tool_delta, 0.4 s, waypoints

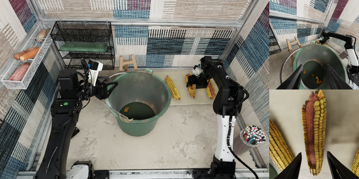R 393 833 685, -18 96 21, 98 19 -2, 67. L -98 532 460, 73 24 64, 68 -26 -68, 59. Camera 885, 1 79 62, 100 -1 0

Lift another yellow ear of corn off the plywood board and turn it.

R497502513498500501494 L500500500500500500501
